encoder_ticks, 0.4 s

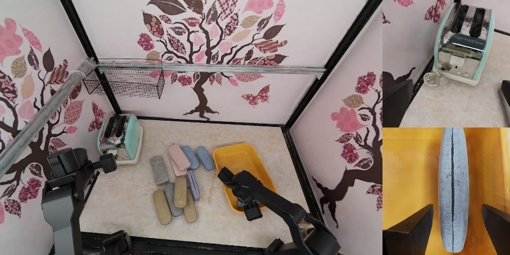R joints 37 90 58 -69 25 114, 219 -228 80, 13 -44 -89, -96 -28 -1, 47. L joints 25 54 73 -57 1 1, 242 411 316, 73 31 -61, 39 -92 0, 86. Camera -43 18 885, 64 4 -77, 6 -100 0
2474,3072,2710,1268,2336,3343,47,2327,2658,2882,1398,2060,2057,86

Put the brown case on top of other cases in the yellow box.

2475,3063,2741,1229,2336,3344,78,2327,2658,2882,1398,2060,2057,86
